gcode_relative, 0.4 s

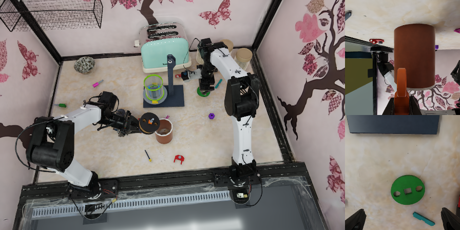R 447 -218 88, 6 8 -100, 100 -3 5, 95. L 219 82 112, -22 -88 -42, 97 -24 0, 14. Camera -133 -28 915, 45 -3 -89, -8 -100 -1

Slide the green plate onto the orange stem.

T1 G91 G1 X11.3 Y-4.0 Z-4.9 A-0.5 B-0.1 C-0.6 S95.3
T2 G91 G1 X0.0 Y0.0 Z0.0 A0.0 B0.0 C0.0 S0.0
